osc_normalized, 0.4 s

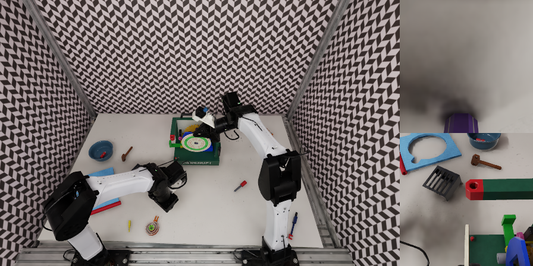R 406 -38 239, 1 87 -49, 100 -2 -1, 2. L 202 87 38, 2 -2 -100, -64 -77 0, 49. Camera -109 -52 870, 64 0 -77, 0 -100 0

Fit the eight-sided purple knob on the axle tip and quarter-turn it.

[0.000, 0.000, 0.000, 0.000, 0.000, 0.000, 1.00, -0.012, 0.008, -0.062, 0.006, 0.007, 0.007, -0.07]
